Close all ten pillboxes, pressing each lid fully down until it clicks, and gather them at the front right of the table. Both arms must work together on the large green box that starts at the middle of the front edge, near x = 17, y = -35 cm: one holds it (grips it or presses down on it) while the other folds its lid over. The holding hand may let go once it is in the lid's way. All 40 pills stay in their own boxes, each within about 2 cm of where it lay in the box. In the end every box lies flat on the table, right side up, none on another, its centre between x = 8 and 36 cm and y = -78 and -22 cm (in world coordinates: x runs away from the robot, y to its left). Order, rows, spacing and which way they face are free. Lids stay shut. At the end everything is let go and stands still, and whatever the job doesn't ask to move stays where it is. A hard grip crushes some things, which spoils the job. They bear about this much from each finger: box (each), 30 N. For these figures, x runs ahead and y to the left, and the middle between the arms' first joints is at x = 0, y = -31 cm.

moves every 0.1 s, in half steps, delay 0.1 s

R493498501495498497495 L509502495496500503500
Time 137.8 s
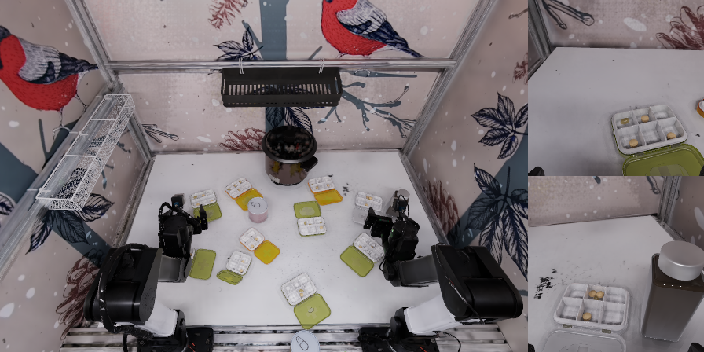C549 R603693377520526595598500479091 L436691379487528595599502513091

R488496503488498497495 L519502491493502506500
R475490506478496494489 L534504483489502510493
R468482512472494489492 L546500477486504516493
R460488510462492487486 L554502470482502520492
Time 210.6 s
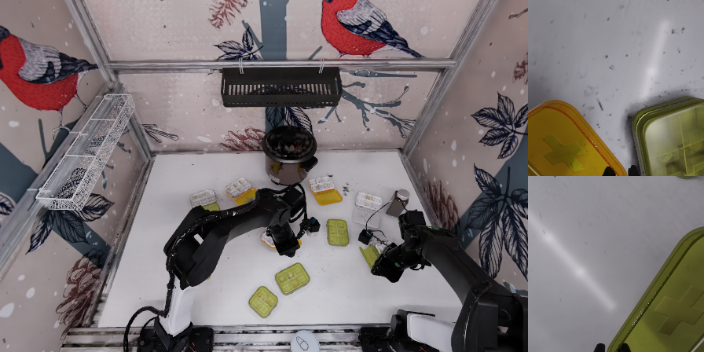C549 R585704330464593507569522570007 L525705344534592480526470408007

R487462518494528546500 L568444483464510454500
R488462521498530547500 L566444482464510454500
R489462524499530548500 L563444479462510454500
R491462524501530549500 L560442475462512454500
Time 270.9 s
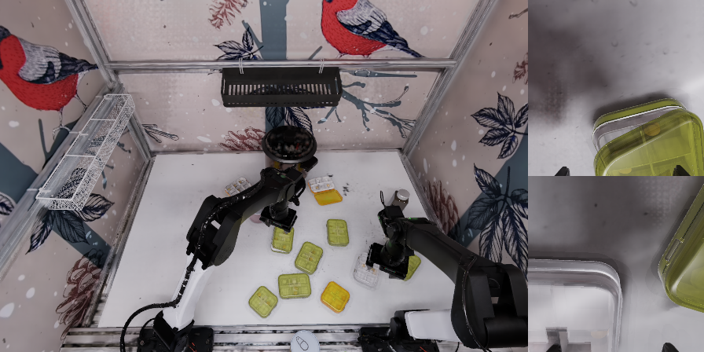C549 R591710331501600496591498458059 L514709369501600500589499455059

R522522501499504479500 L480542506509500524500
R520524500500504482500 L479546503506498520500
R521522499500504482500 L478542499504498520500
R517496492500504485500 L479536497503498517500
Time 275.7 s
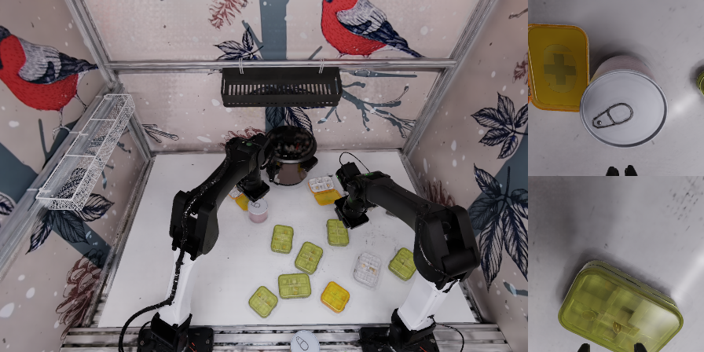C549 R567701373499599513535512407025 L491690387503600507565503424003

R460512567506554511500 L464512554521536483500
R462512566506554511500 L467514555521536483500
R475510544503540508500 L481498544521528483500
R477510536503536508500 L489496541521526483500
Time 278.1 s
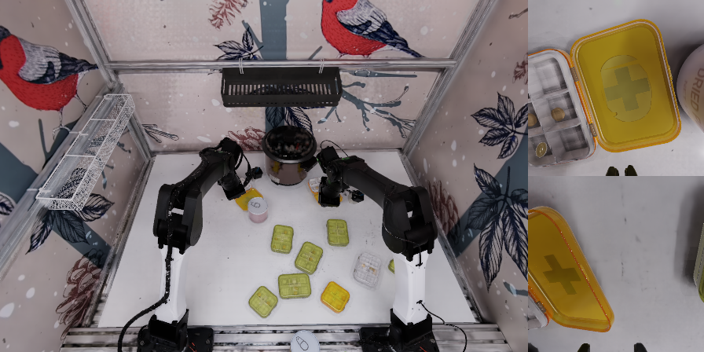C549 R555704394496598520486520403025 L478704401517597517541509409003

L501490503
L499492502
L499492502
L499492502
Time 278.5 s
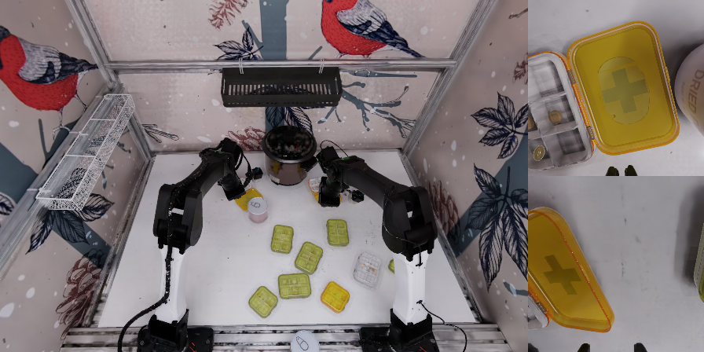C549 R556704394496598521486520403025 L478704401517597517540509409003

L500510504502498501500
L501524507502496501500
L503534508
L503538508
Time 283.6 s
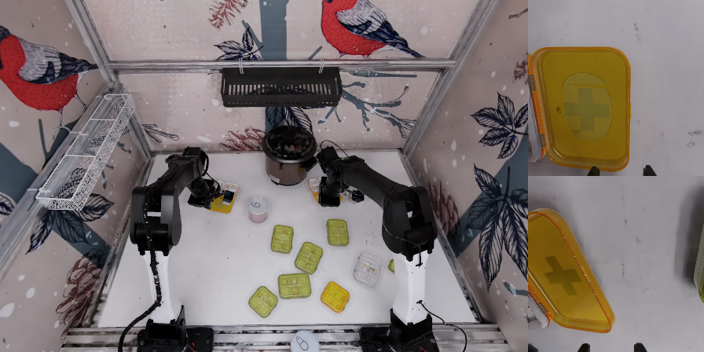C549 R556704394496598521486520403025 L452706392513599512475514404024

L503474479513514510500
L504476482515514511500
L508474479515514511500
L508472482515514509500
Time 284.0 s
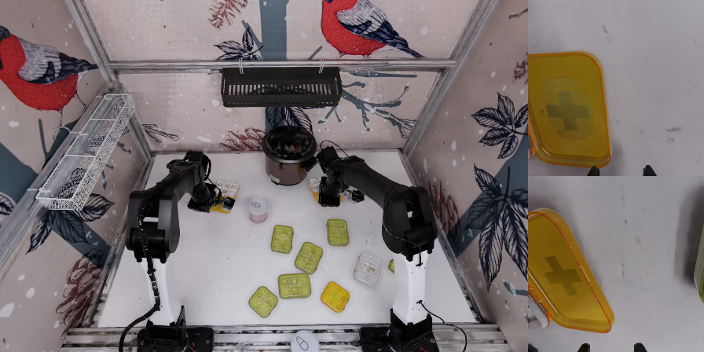C549 R556704394497598521486520403025 L452707388508599514470516406024

L509470486515514509500
L507472486514514509500
L507474486512514508500
L507476490511510505500
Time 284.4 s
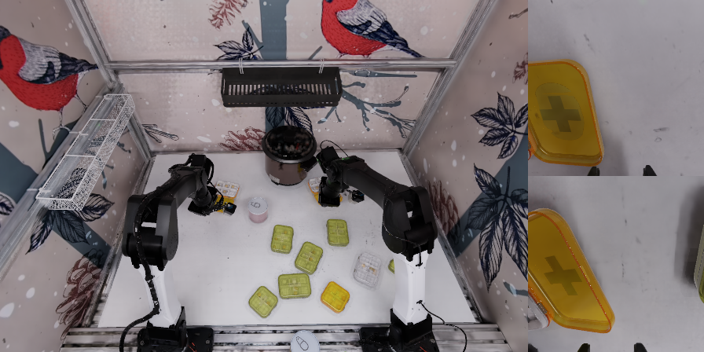C549 R556704394497598521486520403025 L453706386504598518465518408024

L505476494508508502500
L505478498506506501500
L505478498506506501500
L504478495506506501500
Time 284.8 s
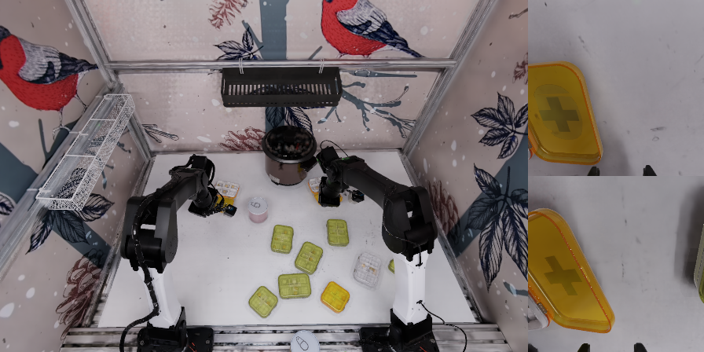C549 R556704394497598521486520403024 L453706386503598519464519409024

L506478496504506500500
L506480496504506500500
L504488495
L503496495
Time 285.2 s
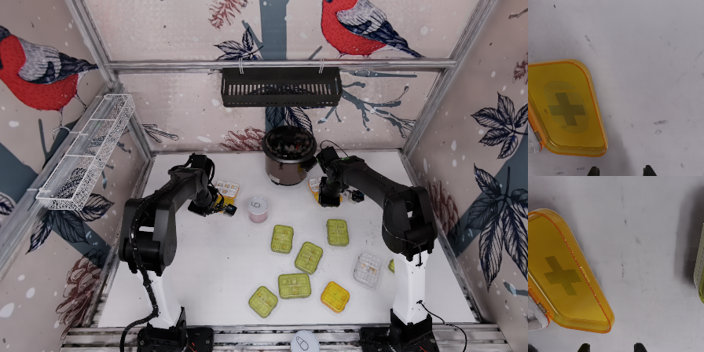C549 R556704394497598521486520403025 L453703386503597522462522410024

L501502494
L500504496
L499502497
L501502498
hold
L496510527
L492520554
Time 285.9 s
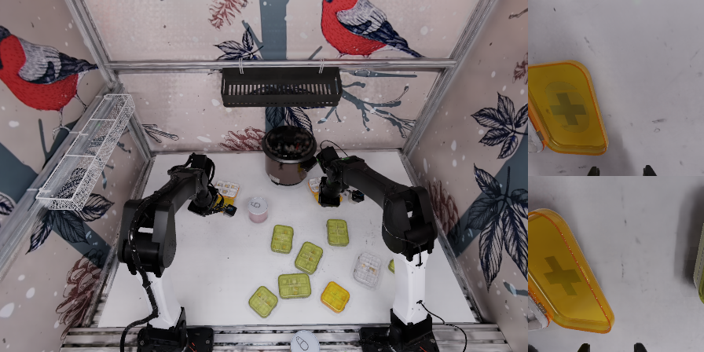C549 R556704394497598521486520403025 L453703386503598522461521410024

L493520557
L494530561500498500500
L489530552
L486526558
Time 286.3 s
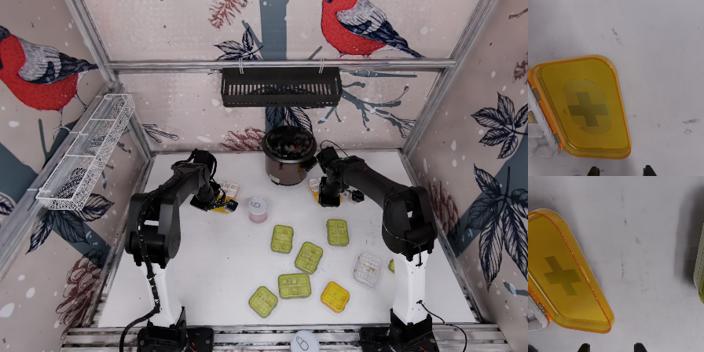C549 R556704394497598521486520403024 L454704394503597523460522411024

L485526550
L487530533
L489536519
L490538513
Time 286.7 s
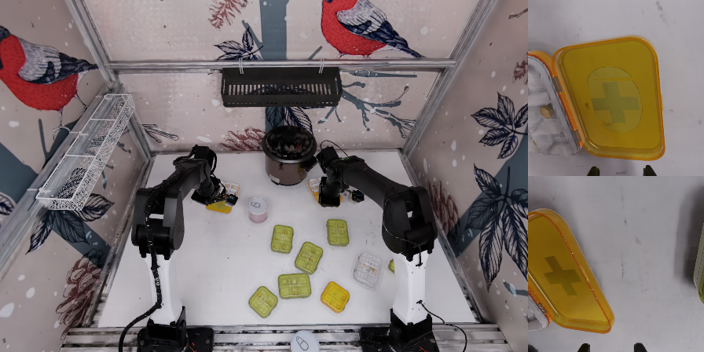C549 R556704394497598521486520403024 L453707399503597523461523411024

L490538513
L490540513
L490542513
L490544511
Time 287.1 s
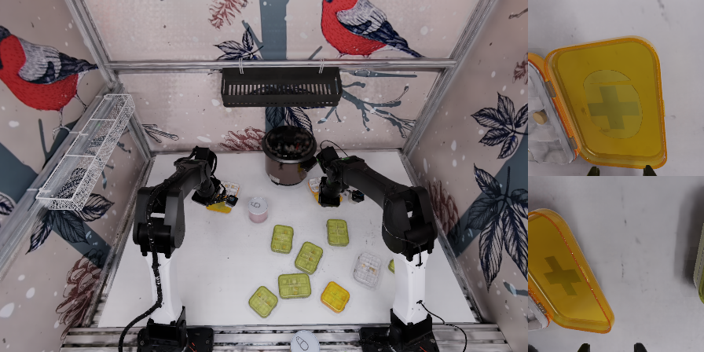C549 R556704394497598521486520403024 L453708400503597524460523411024

L490542507
L491538505
L489532504
L489530504
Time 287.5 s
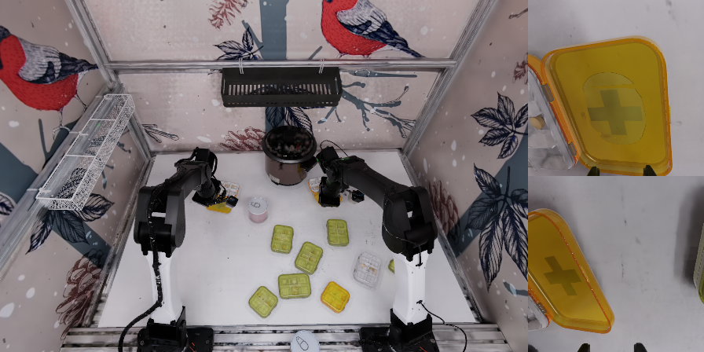C549 R556704394497598521486520403024 L453710400503597524460523411024

L489530504
L489530504
L492526503
L496514503
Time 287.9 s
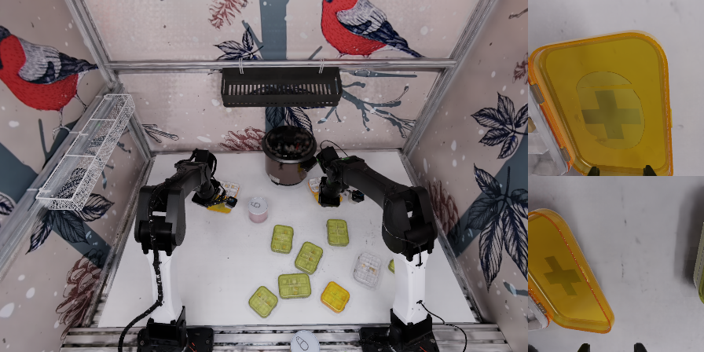C549 R556704394497598521486520403024 L452713400502598522461521410024

L503502504
L504498502
L504498502
hold
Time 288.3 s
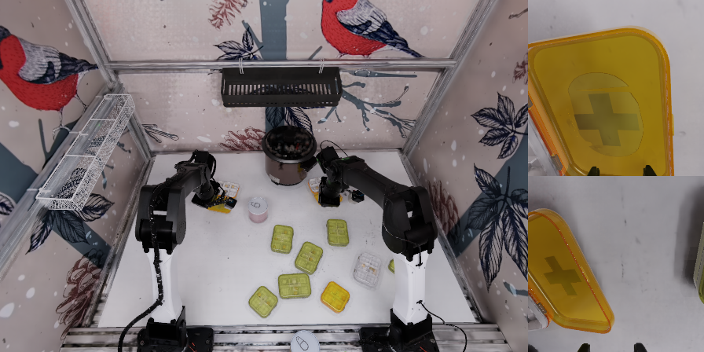C549 R556704394497598521486520403024 L452714401503597522462522410024

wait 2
L501502487
L502506477
L506504459
L509498442
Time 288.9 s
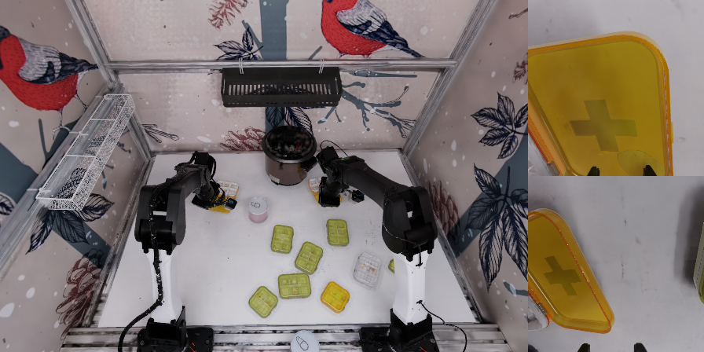C549 R556704394497598521486520403024 L452714400503597525462524411024

L511500425
L514500418495498502500
L516498424
L515498425495496502500
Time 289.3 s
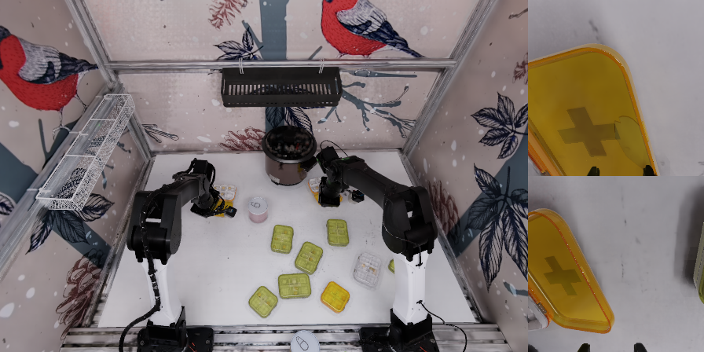C549 R556704394497598521486520403024 L453714390504597525461524411024

L511498439495494502500
L507498448496494503500
L502492463496496503500
L499484473
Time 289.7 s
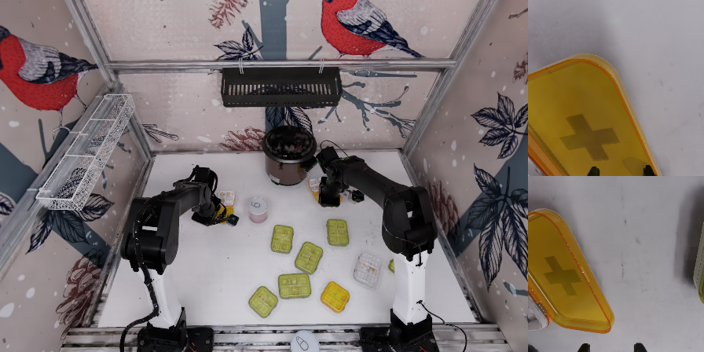C549 R556704394497598521486520403024 L455714383504597524461524411024

L496454476496496503500
L495424473496496503500
L491422472
L491430482
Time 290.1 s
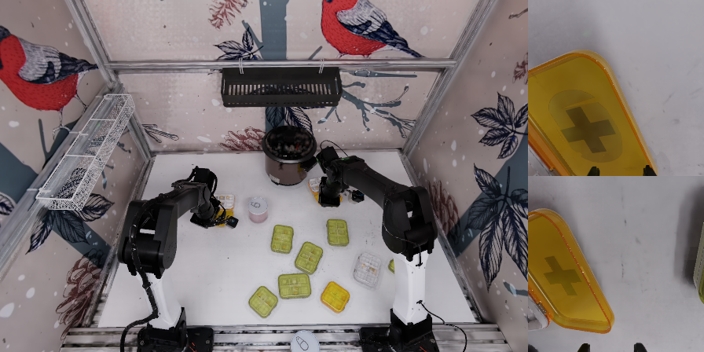C549 R556704394497598521486520403024 L454710380504598521461521410024

L489454482
L489468482
L490474480
L489474477
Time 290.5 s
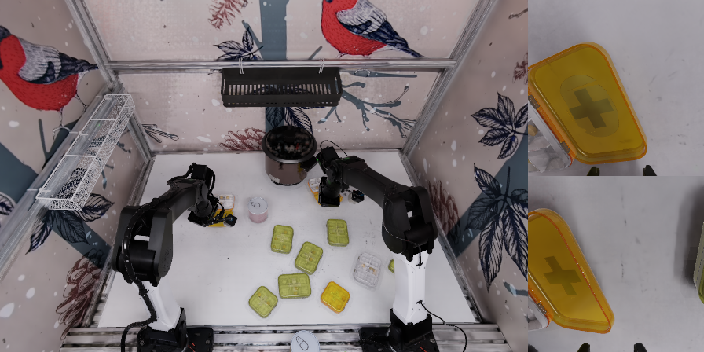C549 R556704394497598521486520403024 L454706378504598521461521410024

L488474479
L489476486
L489480490
L491484491
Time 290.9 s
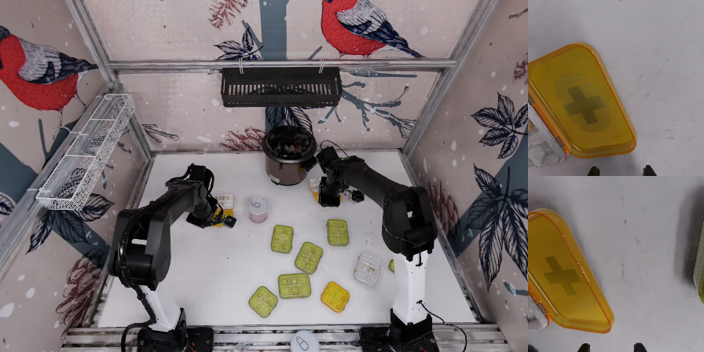C549 R556704394497598521486520403024 L454705376504598521462521410024

L493484492
L493484492
L492482494
L493484497
L495490497
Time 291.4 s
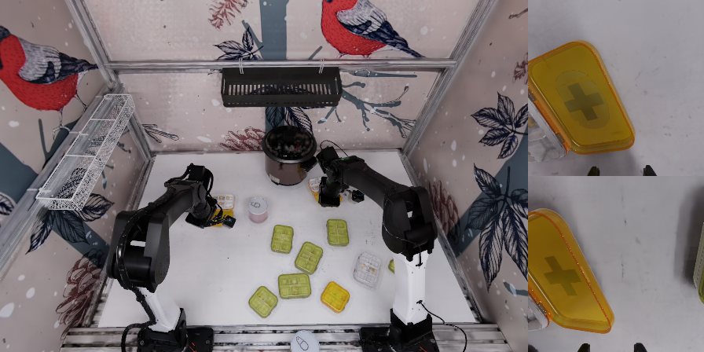C549 R556704394497598521486520403024 L453703376504597522462522410024

L495498497
hold
hold
hold
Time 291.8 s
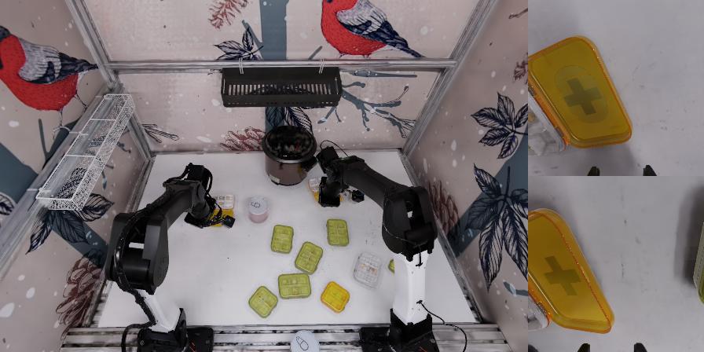C549 R556704394497598520486520403024 L453703375503597522462522410024

hold
hold
R499512502501500503500 L496508503500508500500
R496526503 L493516506501518503500
R495536506 L489524508501526503500
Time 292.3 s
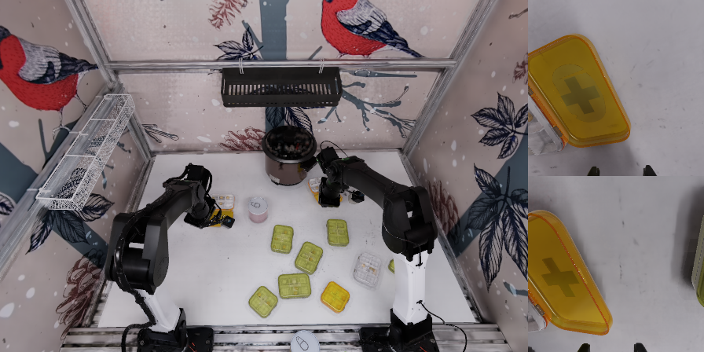C549 R556706393497598519486518403024 L451703375502598522460521411024

R491538514504500506500 L490530511502530501500
R492538516504500506500 L498536514503524499500
R494540513 L505544513501516498500
R495536511 L511546510499510497500
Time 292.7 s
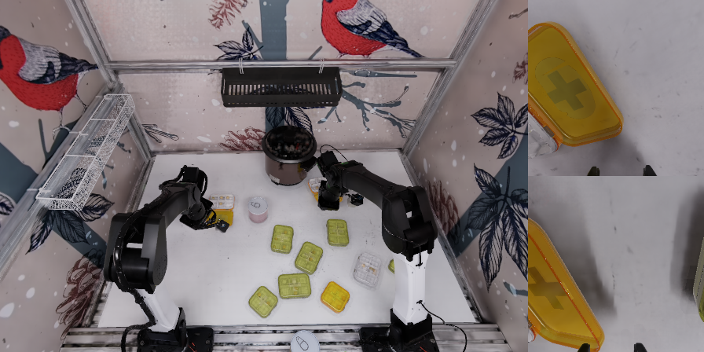C549 R555709393495598521486520403024 L449706375502597523450521416024

R497536512 L513542510498506495500
R498534508 L513536510500504496500
R498534508 L513536510500504496500
R499534506 L512536508498504495500
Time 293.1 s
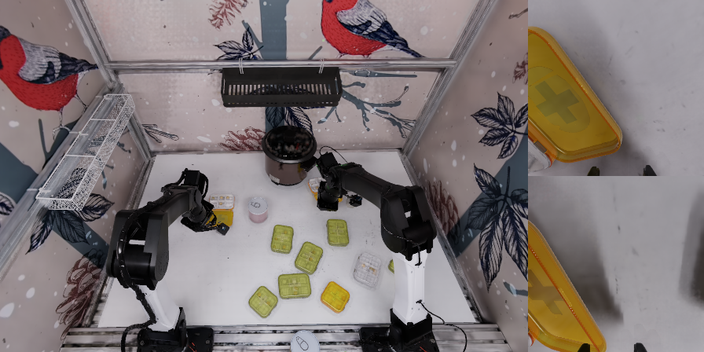C549 R555710394495597522486521403024 L449710376502597524449521417024

R500536504 L512538508498504495500
R500532504 L513532506498502495500
R501530503 L511526505498502495500
R500526504 L511520505498502495500
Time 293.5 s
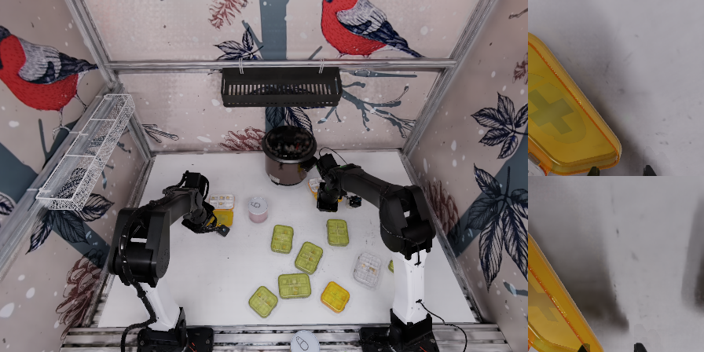C549 R555712394495597522486521403024 L449712376502597524449522417024

R500524504 L512520503498502495500
R500524504 L510520502495502496500
R501524503 L511520501495502496500
R501520503 L511516501
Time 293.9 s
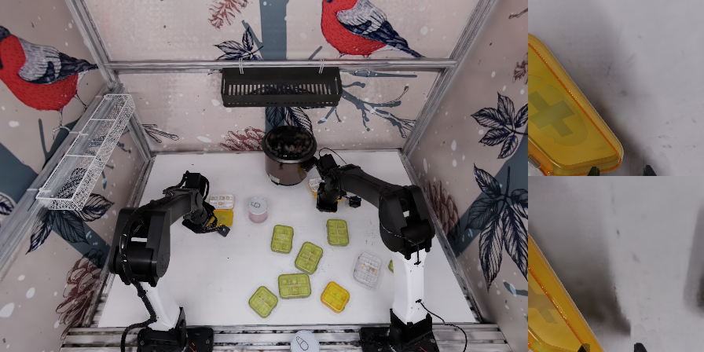C549 R555714394495598521486520403024 L449714376503597523449521417024

R501510503 L507506503
L506498505
L503498504
L503498504
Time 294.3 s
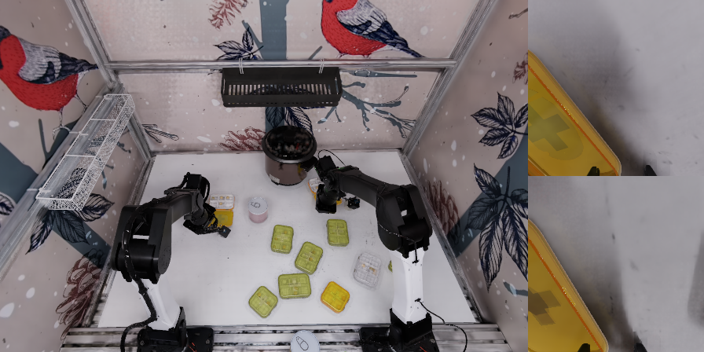C549 R554715395494598521486520403024 L450715376505597522449521417024

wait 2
L498498504
L498496504
L498496504
L501498503
L499498502
hold
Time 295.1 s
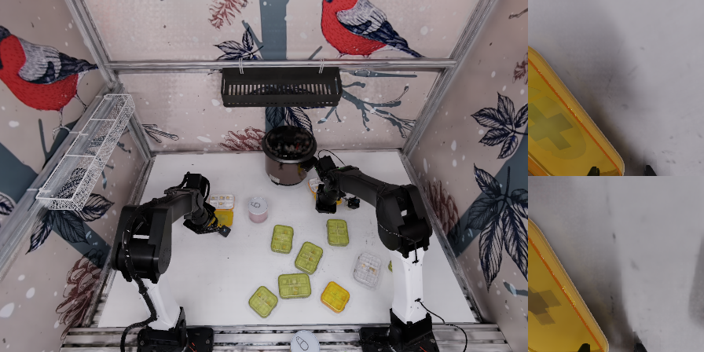C549 R555715395494598521486520403024 L450714377505597522449522417024

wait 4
R502504501 L501510498
R503508504 L501520498
R503508504500500500481 L500518500500500500482
R501506503501500498481 L499514497500500500482
R499504502501500498492 L500512496500500500492
L499510493
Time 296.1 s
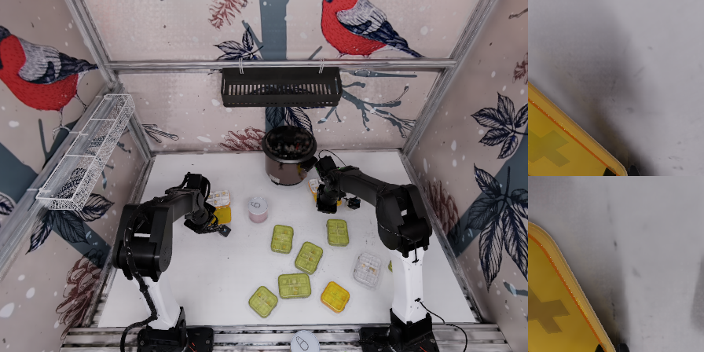C549 R555715395494598520485519403005 L450715378505597523449522417006

L499510493
L499510493
R505484489498492499506 L505488469496496500506
R510464478498484499500 L510464445494492499500
